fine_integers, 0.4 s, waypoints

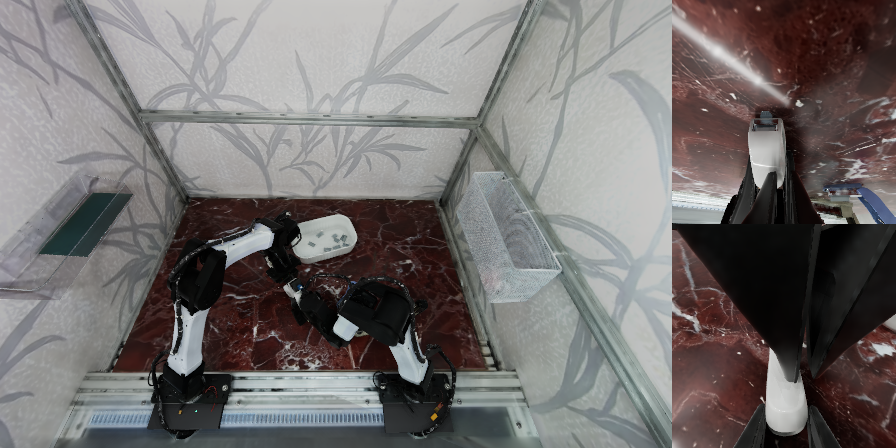R 269 46 12, 67 57 -48, 65 -76 0, 28. L 300 60 45, -25 -26 -93, 70 -71 1, 11. Camera -130 -64 901, 63 -2 -78, -1 -100 3
26915,4550,1245,-22851,-8439,-13589,2793,30038,6030,4535,27362,11169,-5053,1080

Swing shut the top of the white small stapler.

26526,4254,457,-23100,-8776,-13248,2254,28461,6886,6394,27415,11331,-5494,980
